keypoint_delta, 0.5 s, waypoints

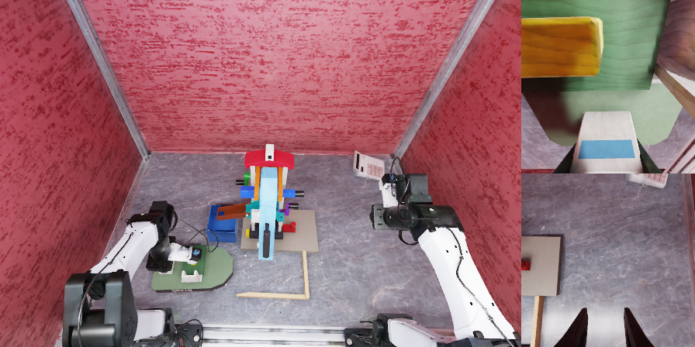R 351 673 404, 1 85 52, 100 0 -2, 33. L -298 828 324, -13 99 -2, 3 -1 -100, 44. Camera 898, 0 76 65, 100 -1 0

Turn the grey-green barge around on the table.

R500500500504500500495500500 L513498510508503548513501460
